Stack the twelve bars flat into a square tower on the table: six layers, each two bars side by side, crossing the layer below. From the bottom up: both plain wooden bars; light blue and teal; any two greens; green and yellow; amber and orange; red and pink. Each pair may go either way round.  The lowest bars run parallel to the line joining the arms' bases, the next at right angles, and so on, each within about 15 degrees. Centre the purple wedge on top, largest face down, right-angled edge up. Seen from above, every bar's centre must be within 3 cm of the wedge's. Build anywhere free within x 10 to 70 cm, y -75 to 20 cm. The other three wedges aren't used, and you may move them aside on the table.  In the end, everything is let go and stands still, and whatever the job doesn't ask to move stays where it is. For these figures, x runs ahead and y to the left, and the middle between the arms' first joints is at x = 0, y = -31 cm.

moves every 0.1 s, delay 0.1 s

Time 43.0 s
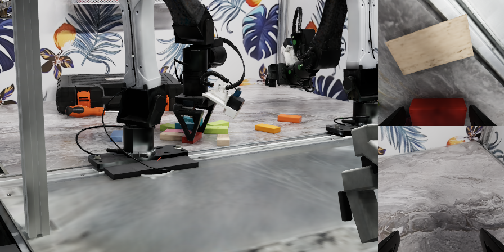C513 R568574707468543585595510530091 L504585592499600501469500405072

L498505496
L497505495
L497505495
L497504496
L498502498
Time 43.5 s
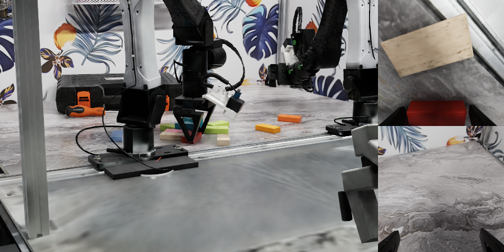C513 R568574707468543585595510530091 L504585591499600500469500405072

hold
hold
hold
hold
L500500500500500500479
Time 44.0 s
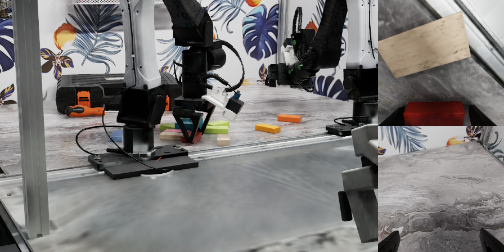C513 R568574707468543585595510530091 L504586591499600500468500405072

L500500500500500500479
L500500500500500500489
L500500500500500501493
L500500500500500500493
L500500500500500500493
L501483498
L503467495
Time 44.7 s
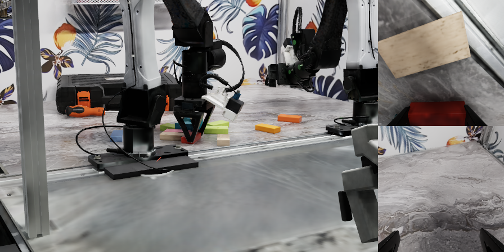C513 R568574707468543585595510530091 L504586591498600500468499405059

L509477494
L517494496
L512510495
L506516498500497501490
L502511501501496500490
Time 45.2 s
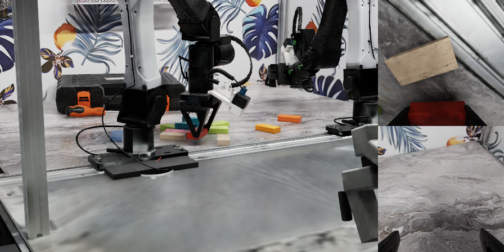C513 R568574707468543585595510530091 L507584588497600499465498406059

L502504504502497499504
L503500505502497499500
L502499503502498499490
L501499502
L501499502501498500504
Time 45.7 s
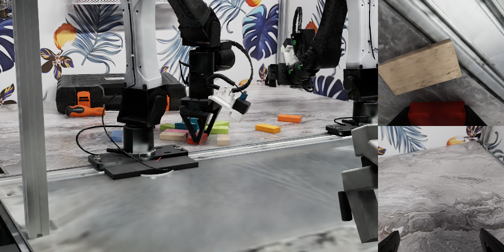C513 R568574707468543585595510530091 L508586589498600499467499406059

L501499501
L500499501501499500490
L500499501
L500499501501500500504
hold
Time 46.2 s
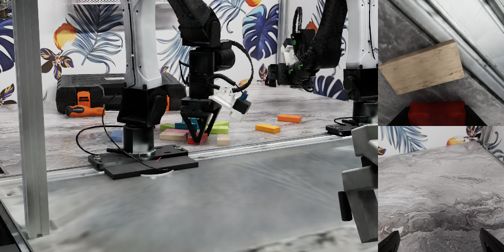C513 R568574707468543585595510530091 L508586589498600500468499405059

L500499501500500500490
hold
L500499501500500500504
hold
L500499501500500500490
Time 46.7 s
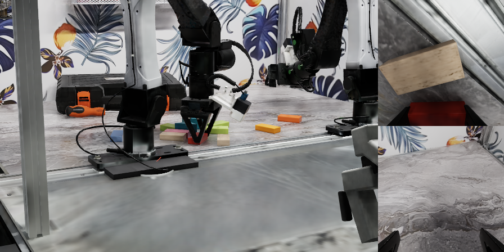C513 R568574707468543585595510530091 L508586589498600500468499405059

L500498501500500500514
L500498501500500500515
L500497501500500500511
L500497501
L500482501
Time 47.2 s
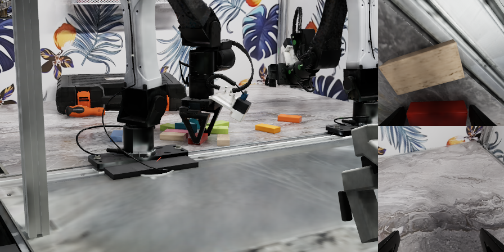C513 R568574707468543585595510530091 L508586589498600499468499405072

L501468501
L498468502501491500500
L492476501500482500500
L482488498497464501500
L476492500496449501500
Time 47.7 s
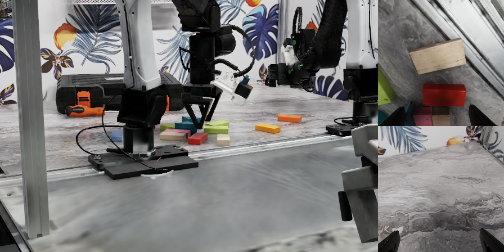C513 R568574707468543585595510530091 L508577591499600501477501403072

L475493504498436500500
L475494505499429499500
L475497506500425499500
L474499505499423499500
L476501503499427499500
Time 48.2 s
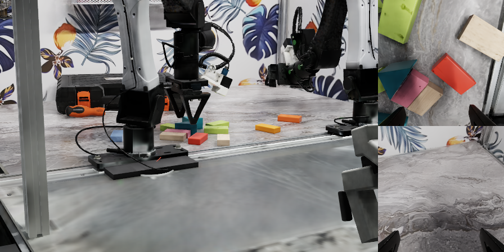C513 R568574707468543585595510530091 L496575594500600500561500421072

L477502501498431499500
L482506499498447500500
L487510498498460500500
L493517497499476500500
L497522498500486500500
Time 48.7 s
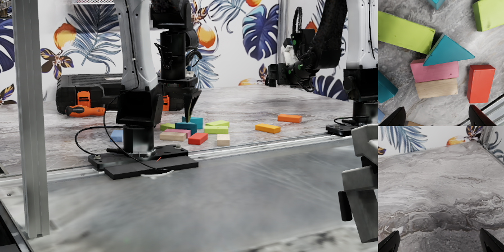C513 R568574707468543585595510530091 L489577594500600498596499472072

L499518500500492500500
L500512502500495499500
L500506503501497499500
L499505501
L499505500
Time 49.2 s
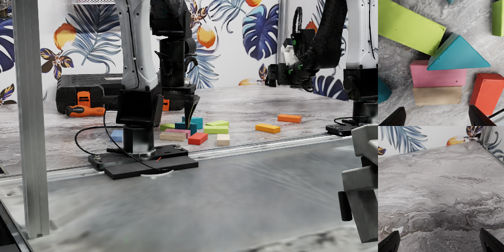C513 R568574707468543585595510530091 L489580594501600499597499477072

L499505499
L499504499
L499503499
L499502499
hold
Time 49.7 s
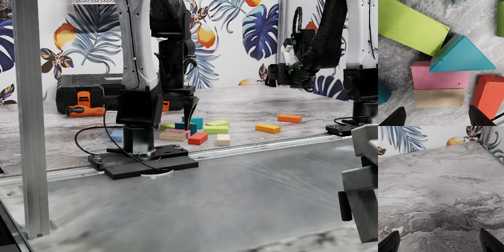C513 R568574707468543585595510530091 L489581594501600499598499479072

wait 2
L501504501
L501509502
L501513502
L501515502
L501510503
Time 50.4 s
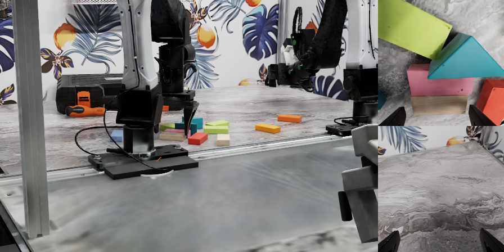C513 R568574707468543585595510530091 L489585594500600497598499479072

L501504504
L502500504
L501499503
L501499502
hold
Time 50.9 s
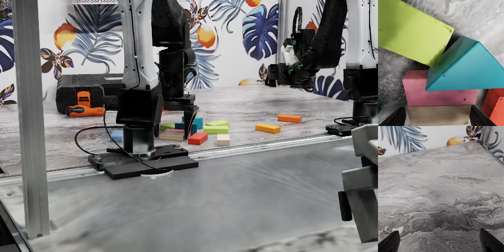C513 R568574707468543585595510530091 L489586594500600498598499479072

hold
L500499501500500501478
L500499501500500501478
L501499501500500500488
L501499501500500500494
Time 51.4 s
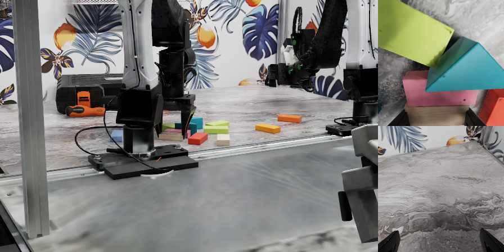C513 R568574707468543585595510530091 L489586594501600498598499479057

L501499501500500500494
L500499501500500500493
L500482498
L500464496500500500504
L507458507501497500500
L514460518501494500490
L526477530498489500490
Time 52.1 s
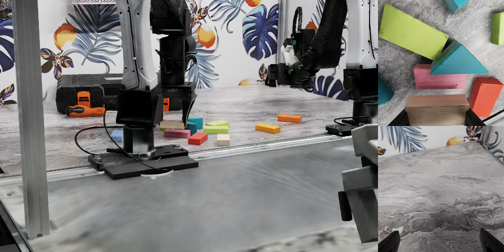C513 R568574707468543585595510530091 L491575599502600501598499482057

L535491537496484501504
L545499548496478501500
L551498556498474500500
L552496560500471499500
L551495558500470499500
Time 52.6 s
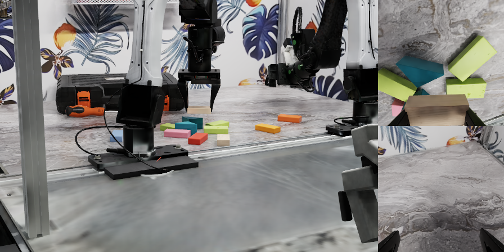C513 R568574707468543585595510530091 L507574618501600498600499501057

L546502551499470500500
L543510545497470501500
L533518533496472501500
L525521525495475502500
L514520512496481502500
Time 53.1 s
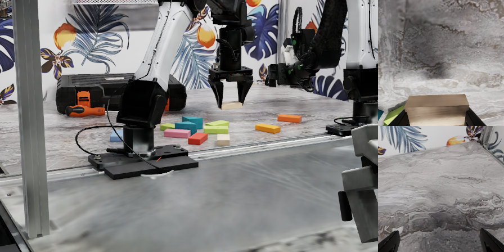C513 R568574707468543585595510530091 L527578642503600501594496534057

L509519507497486502500
L503517499497491501500
L502517499498495501500
L501512500
L501509500
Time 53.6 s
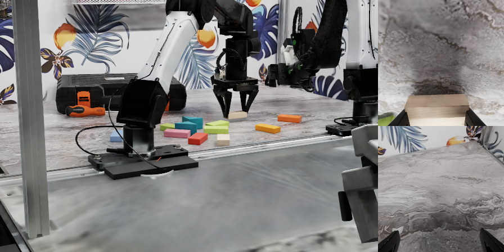C513 R568574707468543585595510530091 L530584645502600499588498548057

L500508498
L500507498
L500507497
L500507497
L499506497
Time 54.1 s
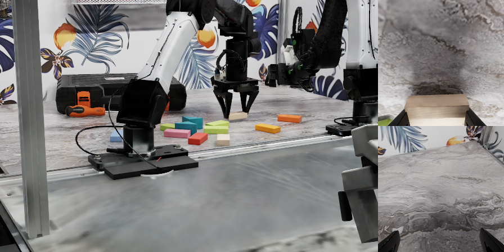C513 R568574707468543585595510530091 L530585645503600499587498549057

L499505497
L499503497
L500502499
hold
hold
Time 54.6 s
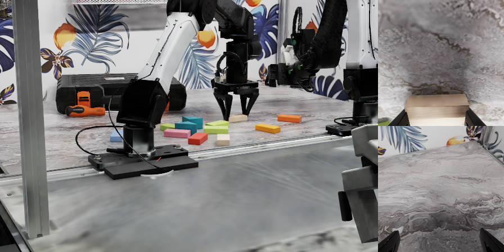C513 R568574707468543585595510530091 L530586644502600498588499548057

hold
hold
L499499500501500500520
L499499501501500500520
L499498500500500500513
L500495501
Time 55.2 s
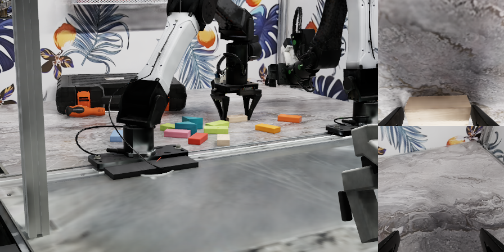C513 R568574707468543585595510530091 L530587644502600498588500548076

L500478501
L500460501
L500454501501502500500
L499457498
L495473486499513501500
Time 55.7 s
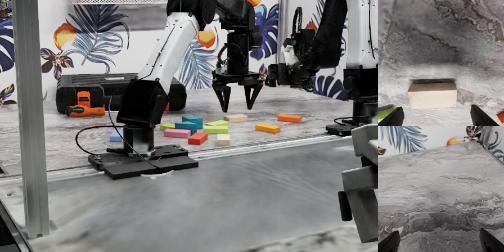C513 R568574707468543585595510530091 L531579646503600499588498548076

L493482479499523502500
L491485467501541501500
L492483461503555499500
L492481455505568497500
L495481454507575494500
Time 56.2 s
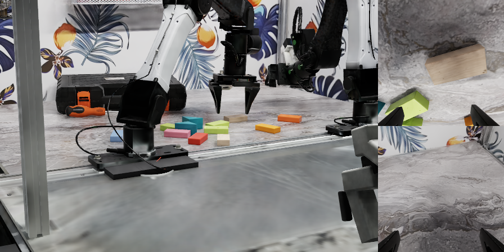C513 R568574707468543585595510530091 L526579632497600491599504513076

L494484448507580494500
L493487445506582494500
L493489442506583494500
L493490441506582494500
L494492447506575494500
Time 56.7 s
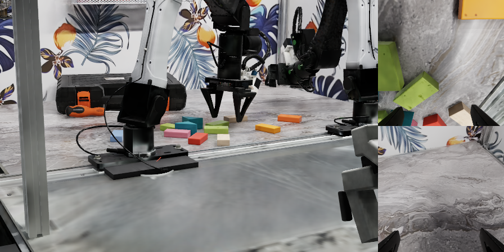C513 R568574707468543585595510530091 L521578602495600492561497420076

L496492454505567494500
L499497470505550495500
L500502481504537495500
L502508493503522496500
L503511500503513496500
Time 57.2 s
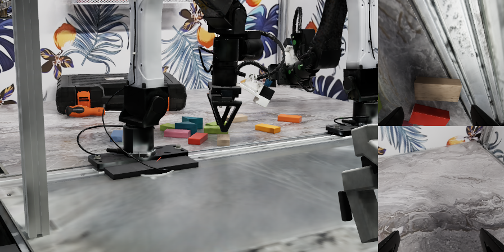C513 R568574707468543585595510530091 L519579587495600496506496400076

L506506504504507495500
L506502504503505496500
L505498503502503497500
L504497502502503497500
L504497501501503498500
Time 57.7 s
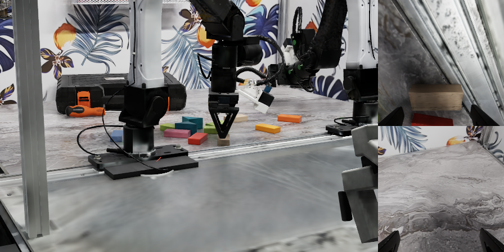C513 R568574707468543585595510530091 L520582587496600498500498400076

L503497501501503498500
L502497501
L502497501
L502497501
L501497501
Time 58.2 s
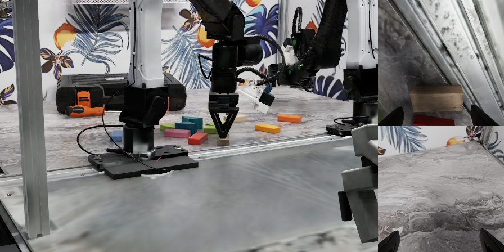C513 R568574707468543585595510530091 L520582587497600499497498400076

L501497501
L501498501
hold
hold
hold
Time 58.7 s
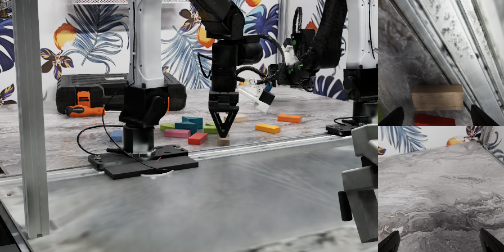C513 R568574707468543585595510530091 L520581587498600499497499400076

L501504500
L501508500
L501513499
L499517498
L498515498
L499512498
L499509498
